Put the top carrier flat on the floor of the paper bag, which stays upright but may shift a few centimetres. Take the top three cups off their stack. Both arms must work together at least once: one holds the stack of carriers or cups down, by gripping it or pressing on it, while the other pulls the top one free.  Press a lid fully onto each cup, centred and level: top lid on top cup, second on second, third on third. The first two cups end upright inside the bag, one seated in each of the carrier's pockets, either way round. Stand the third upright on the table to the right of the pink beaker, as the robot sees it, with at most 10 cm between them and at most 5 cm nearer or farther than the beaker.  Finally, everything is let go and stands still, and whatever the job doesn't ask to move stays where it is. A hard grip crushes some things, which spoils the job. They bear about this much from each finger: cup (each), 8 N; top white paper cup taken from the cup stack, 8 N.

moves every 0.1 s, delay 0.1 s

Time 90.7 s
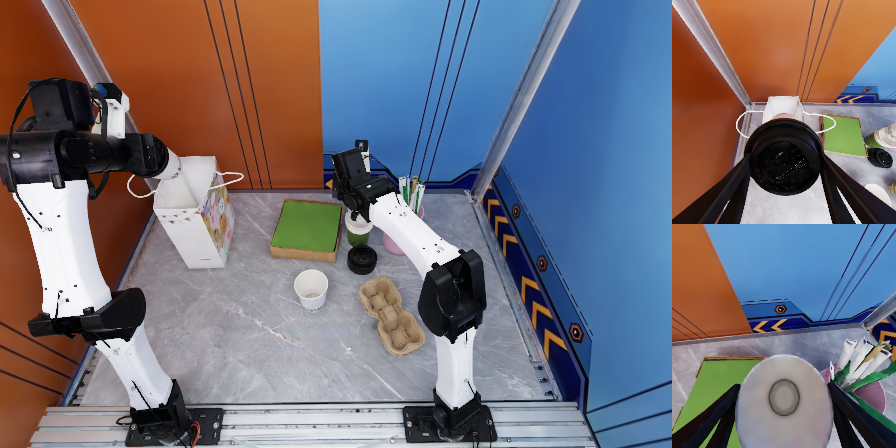C549 R517655417512555583599498487088 L401608388497561579600499505068

R501495499 L500507503
R501496499 L500497501
L500488498504500501500
L500489498504500501500
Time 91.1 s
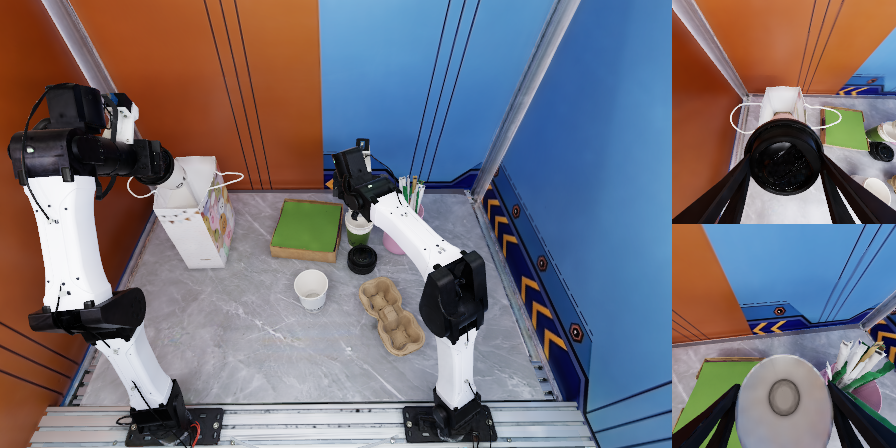C549 R517653417512554583599498486088 L401613389497566575600499505068

L500495499
L500506501
L500504500
L500498499
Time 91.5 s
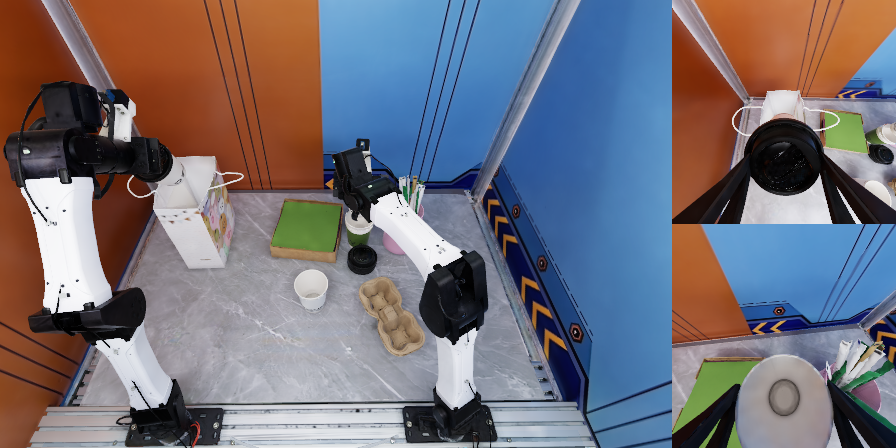C549 R517653417513554583599498486088 L401612389497564577600499505068

L500498499
L500498499
L500498499
hold
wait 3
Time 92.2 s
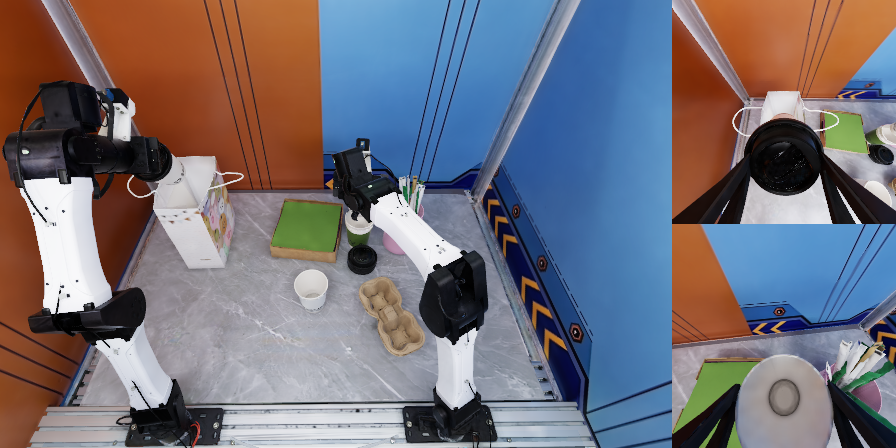C549 R517653417513554583599498486088 L401611389497563577600499504068

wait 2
R498502488 L499507505498500500500
R497502475 L498513511497499500500
R495503453 L498525518494499500500
R490497438 L497538526490499500500
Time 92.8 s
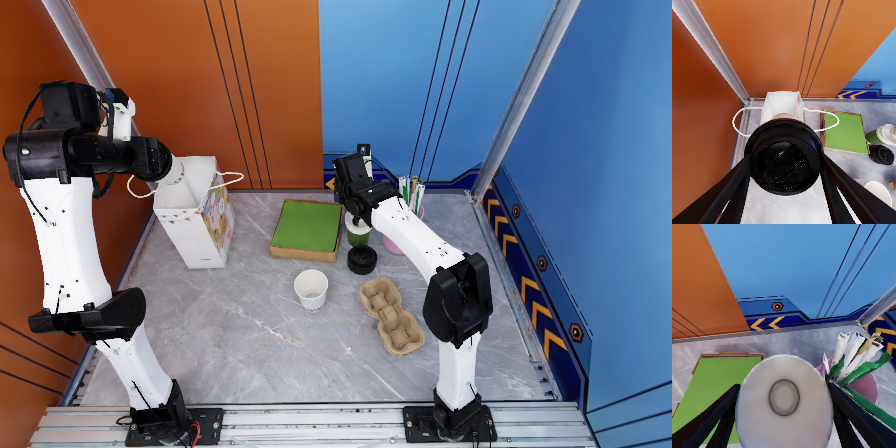C549 R518656412513556582599497486088 L401612390497564577600499504068

R497496435503499502500 L496544529489499500500
R507496440504500503500 L498547531488499500500
R525502451503499502500 L499553530486500499500
R536506459502499501500 L500555529485500499500
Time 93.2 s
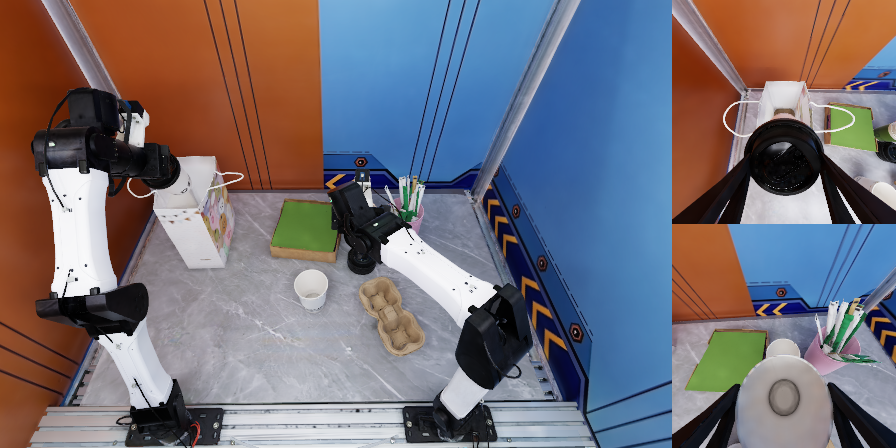C549 R517656390509555583599498490088 L400624396497572569600499505068

R549509468501496501500 L500555523485500499500
R559510475501493500500 L500555518484500500500
R564511483500490500500 L500555512483500500500
R560513488500488500500 L500557511482500500500
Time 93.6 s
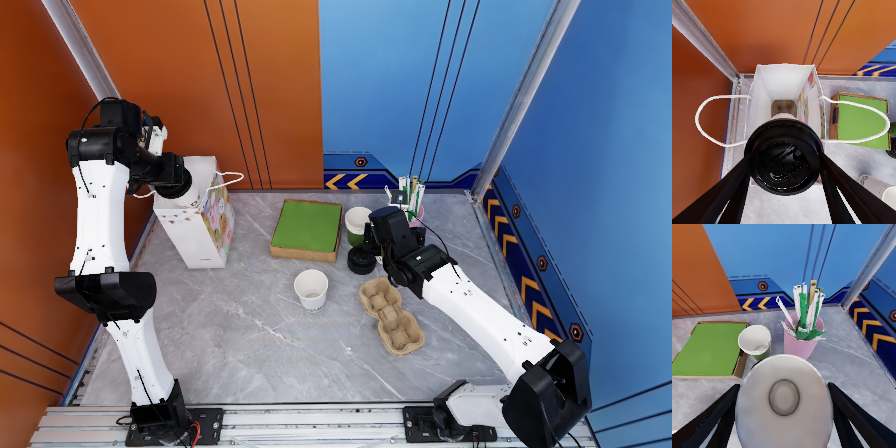C549 R538659377511553584599500488088 L400639403498581558600499505068

R553515501500489500500 L500561507480500500500
R549520511499490499500 L500561504479500500500
R545523526499495499500 L501555499481500500500
R544524537499500499500 L501549496483500500500
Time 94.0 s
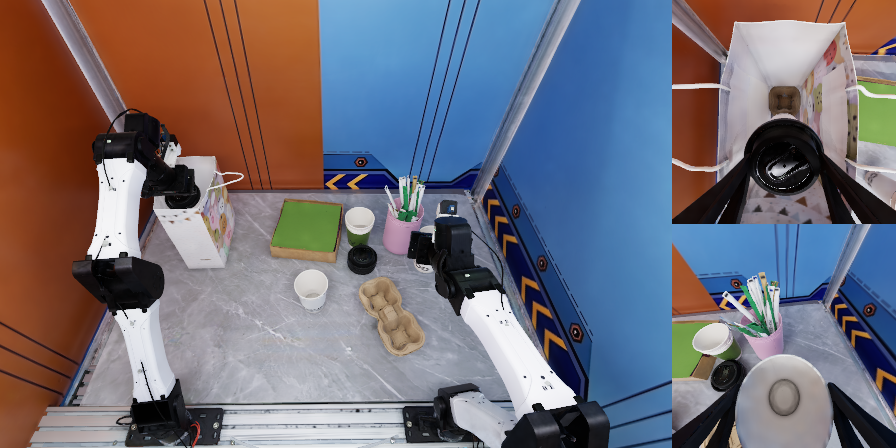C549 R563663376513553584599500485088 L399655406498590544600499505068

R541526548500503500500 L501542491484500500500
R541526553501506500500 L502538490485500500500
R538522557504506500500 L502537491486500500500
R535514561507504499500 L502537492486500500500
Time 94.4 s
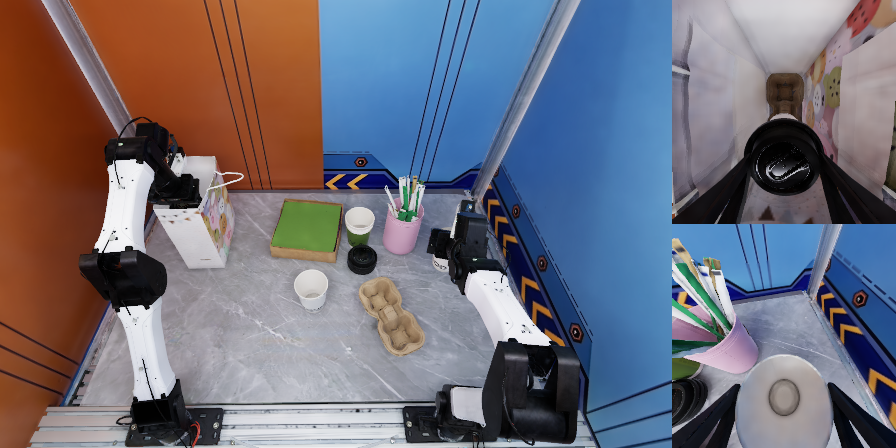C549 R579677387521559578597499475088 L399663405499594535600499505068

R529511564508501499500 L502535494487500500500
R525513565508499499500 L502533496488500500500
R518514555507497499500 L501531498490500500500
R512514545506496499500 L501529501491500500500
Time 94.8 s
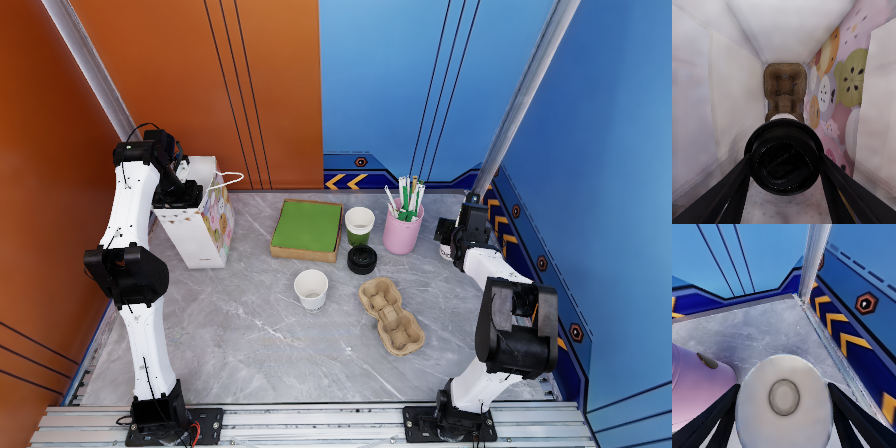C549 R590686404526558578595499469088 L399669405499596529600499505068

R506511529505496500500 L501530502492500500500
R502507520504496500500 L501533504493500500500
R499504514504496500500 L501534502492500500500
R499504511503496500500 L501534500492500500500
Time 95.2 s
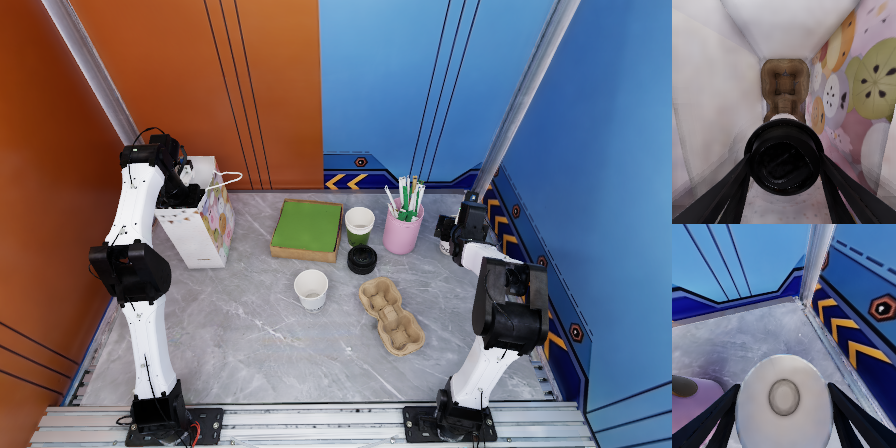C549 R592691410526555579595500469088 L399675406499597526600499505068

R498506509501496500500 L502531498492500500500
R498508507500496500500 L501531496491500500500
R498510506499496500506 L501530496491500500500
R498510505498497500506 L501530496491500500500
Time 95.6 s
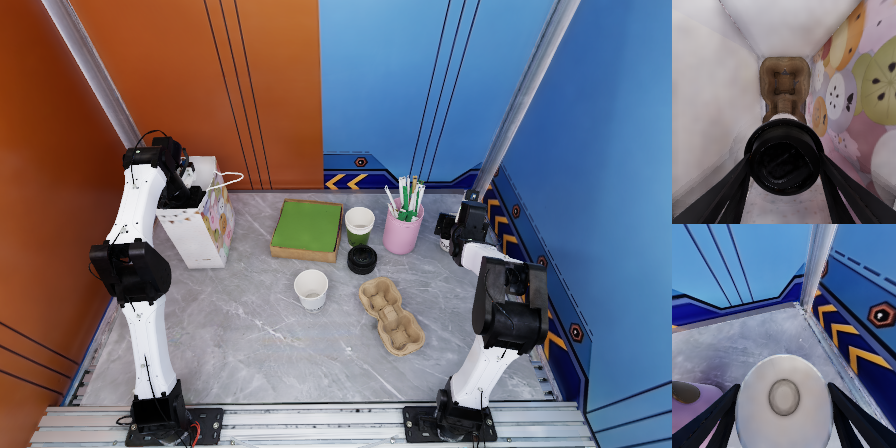C549 R592689411526553581595500469088 L399676407499597525600499505068

R498511505498497500500 L501530496491500500500
R499509504498497501500 L501530496491500500500
R499503503 L501530496491500500500
R500497503 L501530496491500500500
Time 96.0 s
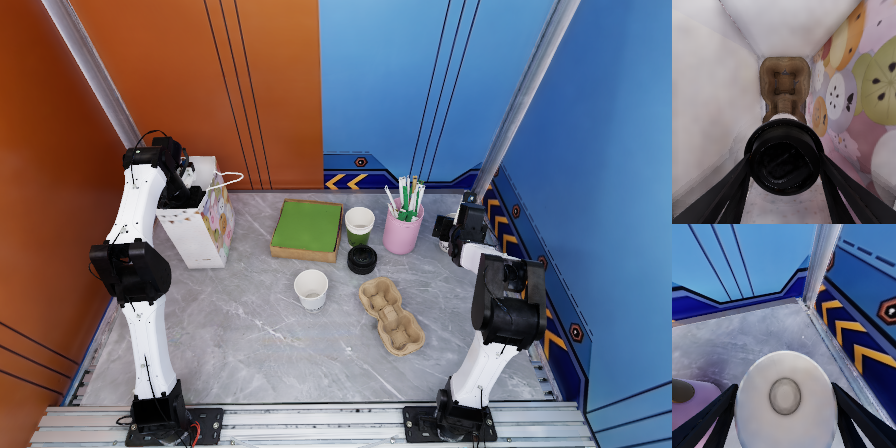C549 R592693412524555580596500472092 L399676407499597525600499505068

R500495503 L501530496491500500514
R500496503 L501530496491500500507
R500498501 L501529496491500500500
L500528495491499500500
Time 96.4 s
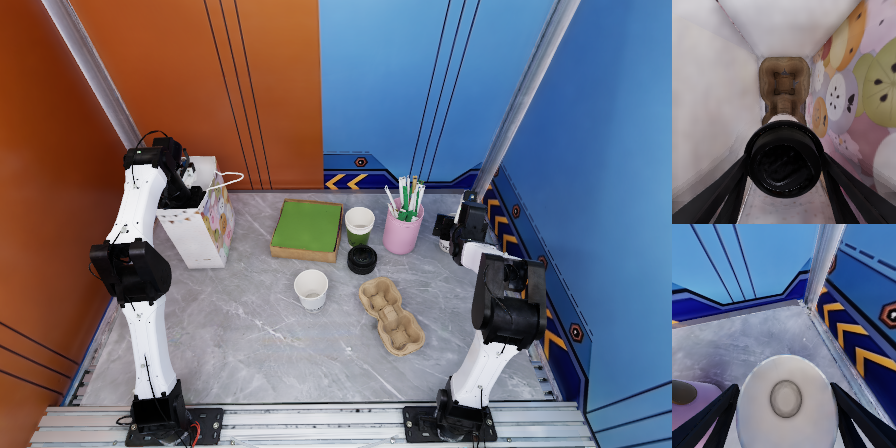C549 R592692413523554581596501473092 L400677407499597525600499505074

L500528495491499500500
L500528495491500500500
L500528495491500500500
L500528495491500500500
R500496499 L501525495492499500500
R500491499 L501521494492500500500
R500482499 L500515494494500500500
R500474499 L500509495495499500500
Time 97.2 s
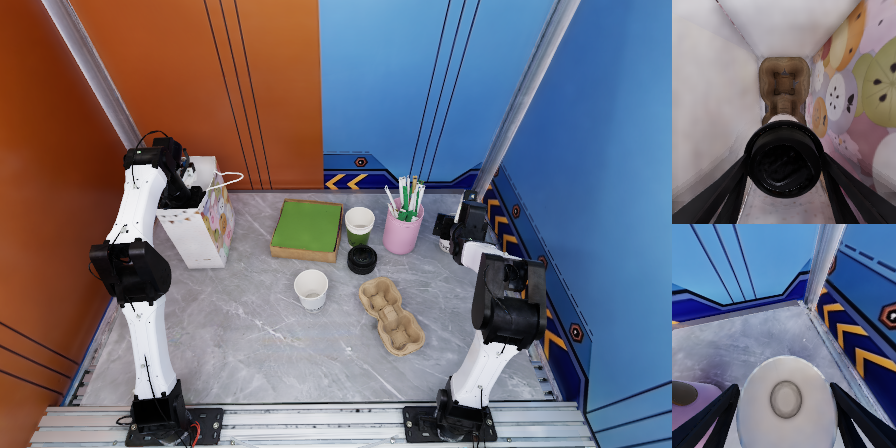C549 R592691413523554581596501473092 L400677407499597525600499505074

R500473498 L500507495496499500500
R499474496 L500505496497499500500
R499481495 L500505496497499500500
R499488495 L500506496496499500500
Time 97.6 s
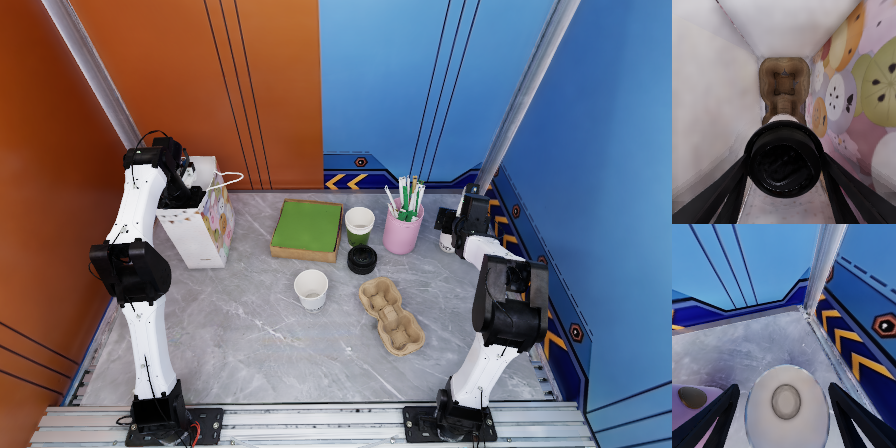C549 R592686414523554581596501473092 L400676407499597525600499505074

R499491495 L501506496496499500500
R499490496 L500506496496499500500
R499489496 L500506495496499500500
R500489497 L500506495496499500500
